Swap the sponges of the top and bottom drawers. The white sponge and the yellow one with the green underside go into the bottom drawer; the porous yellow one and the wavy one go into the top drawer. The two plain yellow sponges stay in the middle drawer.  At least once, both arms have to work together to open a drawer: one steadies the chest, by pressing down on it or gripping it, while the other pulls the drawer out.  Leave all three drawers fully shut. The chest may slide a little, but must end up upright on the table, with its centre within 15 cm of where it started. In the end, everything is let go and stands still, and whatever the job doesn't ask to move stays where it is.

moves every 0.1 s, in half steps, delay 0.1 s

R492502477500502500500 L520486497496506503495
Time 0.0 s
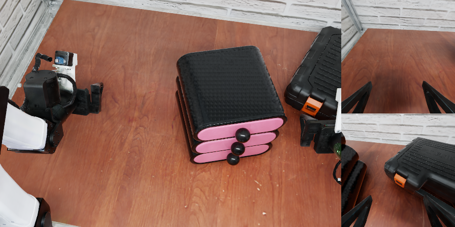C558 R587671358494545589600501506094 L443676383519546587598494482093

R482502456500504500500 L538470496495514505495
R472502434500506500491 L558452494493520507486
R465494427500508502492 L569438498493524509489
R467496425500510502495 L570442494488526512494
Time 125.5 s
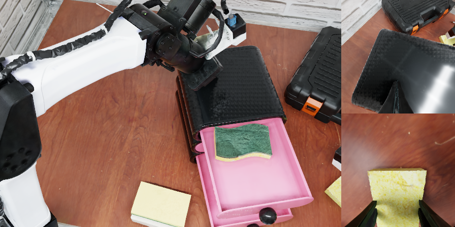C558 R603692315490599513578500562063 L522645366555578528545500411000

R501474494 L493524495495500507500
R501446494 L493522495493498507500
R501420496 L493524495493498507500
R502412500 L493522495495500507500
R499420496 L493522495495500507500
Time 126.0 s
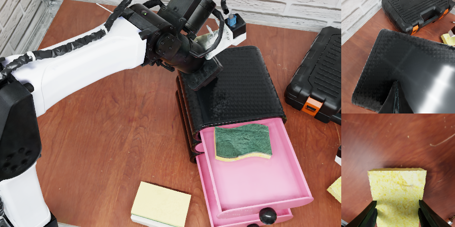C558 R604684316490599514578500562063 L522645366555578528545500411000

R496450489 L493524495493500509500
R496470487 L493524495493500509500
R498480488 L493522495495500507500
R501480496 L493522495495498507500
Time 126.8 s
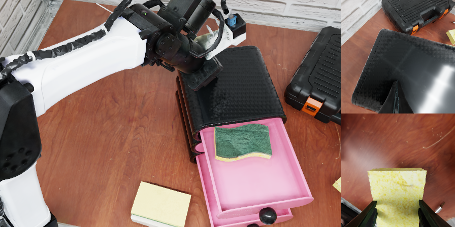C558 R603679314489599512578502562063 L522645366555578528545500411000

R502496500 L493522495495500507500
L493524495493498507500
L493524495493498507500
L493522495495500507500
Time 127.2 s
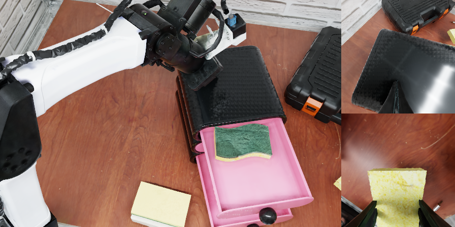C558 R603678314489599512578502562063 L522645366555578528545500411000

L493522495495500507500
R494478501500492500490 L493522495495500509500
R486456500500486500490 L493524495495500509500
R468420502502472500490 L493524495493500507500
R449396497500460500490 L493522495493498507500
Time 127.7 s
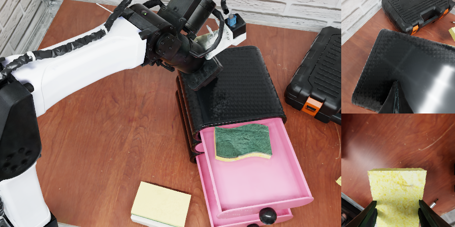C558 R603672316490599513575499566063 L522645366555578528545500411000

R427388488496452503490 L493524495493498507500
R415392478490448504490 L493524495495500507500
R401406468487448504490 L493524495495500509500
R394416463487448504490 L493522495495500509500
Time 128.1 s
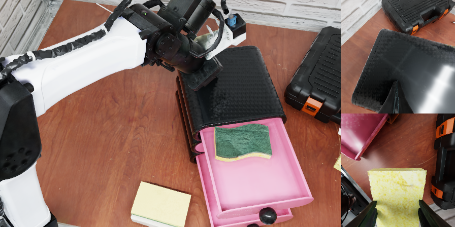C558 R591652319488598514555495584063 L522645366555578528545500411000

R400434462489456504490 L493522495495498507500
R411450465490464502490 L493522495493498507500
R420460469492470501490 L493524495493500507500
R448476479492484501490 L493524495495500509500
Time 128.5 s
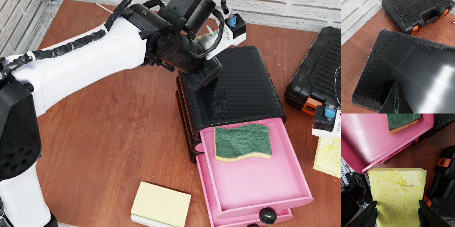C558 R575642316484598508530497595063 L522645366555578528545500411000

R447482485494486501490 L493522495495500507500
R439486486496484501490 L493522495495500507500
R419484490498476502490 L493524495493498507500
R442490494498484502490 L493524495493498507500
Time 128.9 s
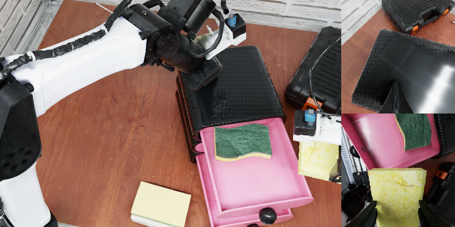C558 R565637313482598507517496598063 L522645366555578528545500411000

R442498496496486501490 L493522495495500507500
R434504495494484499490 L493522495495500509500
R414504495491476497490 L493524495493500509500
R437506499494486499490 L493522495495500507500
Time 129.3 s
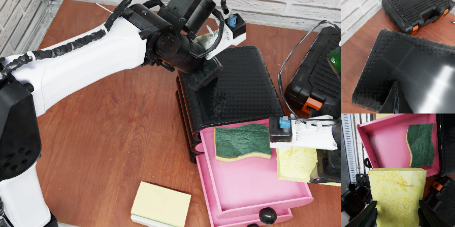C558 R554636312481598504503496600063 L522645366555578528545500411000

R441518498493486497490 L493522495493498507500
R437528497493482495490 L493524495493498507500
R424534497493478495490 L493522495495500507500
R429552502495478497490 L493524495495500509500
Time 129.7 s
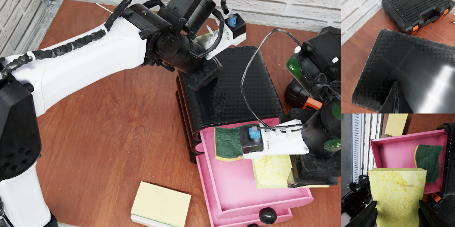C558 R544638310484599498490501599063 L522645366555578528545500411000

R444562506498484498490 L493524495495500509500
R467564508500490500490 L493524495493500507500
R481566507 L493524495493498507500
R492572510 L493522495493498507500
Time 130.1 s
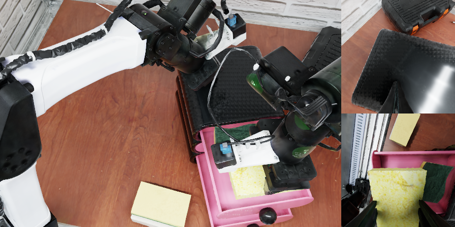C558 R538646310485599496483502599063 L522645366555578528545500411000

R495578509 L493522495495500509500
R497576509 L493524495495500509500
R498566511 L493524495495500507500
R494540513505500505490 L493524495493498507500
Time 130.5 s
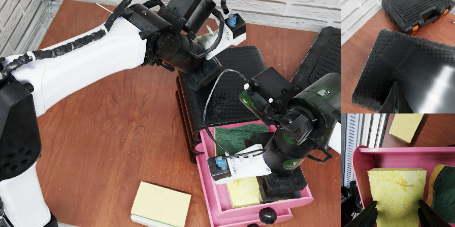C558 R539657309487599493482504598063 L522645366555578528545500411000

R494522511505500505490 L493524495493498507500
R495510507 L493522495495500507500
R498510502 L493522495495500507500
R500510500500500502520 L493524495495500509500
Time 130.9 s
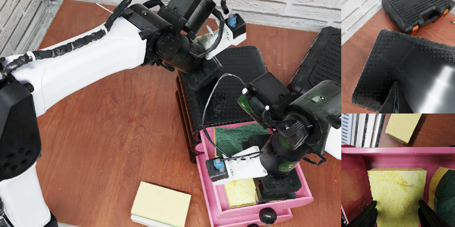C558 R538658311485599496482501598063 L522645366555578528545500411000

R502510498500500502520 L493524495493500507500
R502508498500500500518 L493524495493498507500
R506510487493500497500 L493524495493498507500
R506510487493500497500 L493522495495500509500
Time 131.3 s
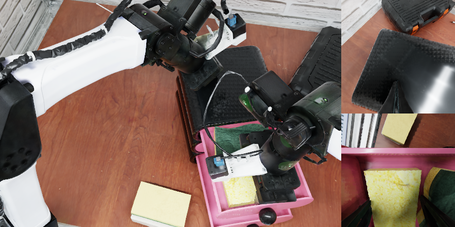C558 R537658312483598499482498598082 L522645366555578528545500411000

R508508486493500497500 L493524495495500509500
R506492487493500495500 L493524495495500509500
R506474487491500495500 L493522495495498507500
R507448485491500495500 L493524495493498507500
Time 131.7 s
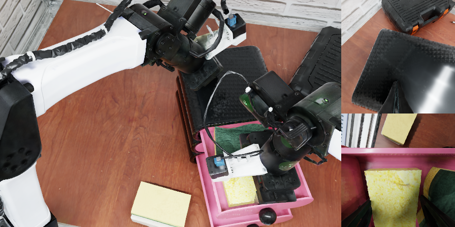C558 R538658312483598499482498598082 L522645366555578528545500411000

R507428485493502495500 L493524495495500509500
R504422487 L493524495495500509500
R500424490 L493522495495500507500
R499448492 L493524495493498507500
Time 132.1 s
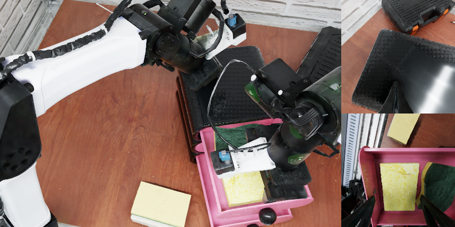C558 R539647310485599497482500598082 L522645366555578528545500411000

R495470497 L493522495493498507500
R494488499 L493524495495500509500
R489490506 L493522495495500509500
R488490510 L493524495495500507500
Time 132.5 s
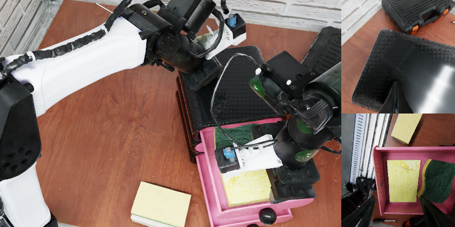C558 R540645308486599495483503598082 L522645366555578528545500411000

R486490513 L493522495495498507500
R488490510 L493524495493498507500
R491494508 L493524495495500507500
R495496505 L493524495495500509500
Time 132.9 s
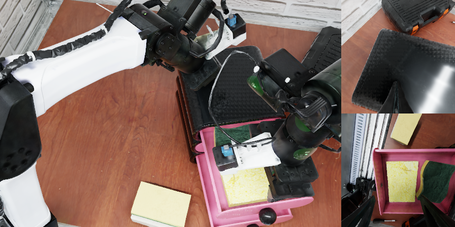C558 R539644309485599496483502598082 L522645366555578528545500411000

R497498505 L493522495495500509500
R497500505 L493524495495498507500
R497500505 L493522495493498507500
L493524495493500507500
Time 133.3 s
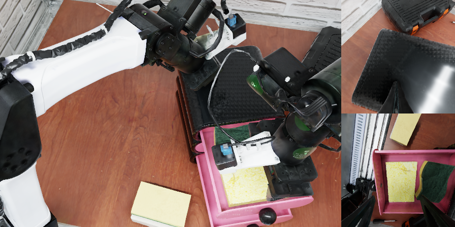C558 R539644309485599496483502599082 L522645366555578528545500411000

L493524495495500509500
L493522495495500509500
L493522495495500507500
L493524495493498507500
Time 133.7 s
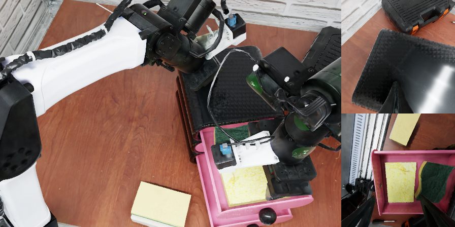C558 R539644310485599496483501599082 L522645366555578528545500411000

R505500481507498503489 L493524495493498507500
R507498460513498504489 L493522495495500507500
R515498433521500504472 L493524495495500509500
R523494419529502505478 L493524495495500509500
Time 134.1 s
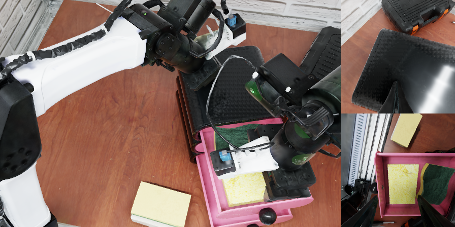C558 R538644304483599500480497598062 L522645366555578528545500411000

R524496429529506505488 L493524495495498507500
R526508437531508505475 L493524495493498507500
R524522441533512504475 L493524495493500509500
R520526454531512503486 L493524495495500509500
